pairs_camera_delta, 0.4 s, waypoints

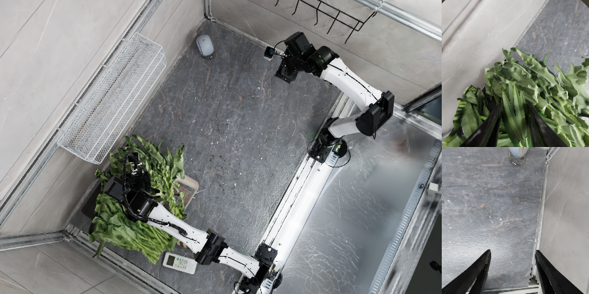R 233 -312 1198, -34 -14 93, 38 -92 0, 70. L -305 93 1102, -23 -40 89, 97 -5 23, 42. Camera 1312, 0 -22 -98

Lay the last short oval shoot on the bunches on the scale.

R: position x=+0 y=+0 z=+0 rotation rx=-0.1 ry=+0.0 rz=+0.0 grip=-1 | L: position x=-2 y=+3 z=+10 rotation rx=-0.4 ry=-0.2 rz=-0.5 grip=+14
